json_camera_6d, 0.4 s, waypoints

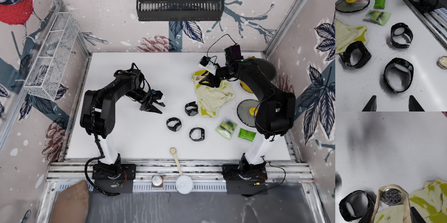R 173 -160 936, -69 10 72, 36 -82 45, 42. L -32 -14 916, 80 49 35, -34 85 -40, 37. Camera 931, -1 -46 -89
{"right": {"position": [0.173, -0.160, 0.936], "rotation": [-0.632, -0.570, -0.525, 0.360, -0.816, 0.453], "gripper": 0.042}, "left": {"position": [-0.032, -0.014, 0.916], "rotation": [0.497, -0.200, -0.844, -0.343, 0.849, -0.403], "gripper": 0.037}}

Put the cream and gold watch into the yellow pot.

{"right": {"position": [0.241, -0.183, 0.939], "rotation": [-0.619, -0.674, -0.403, 0.548, -0.738, 0.394], "gripper": 0.036}, "left": {"position": [-0.023, 0.023, 0.900], "rotation": [0.553, -0.091, -0.828, -0.487, 0.771, -0.410], "gripper": 0.036}}
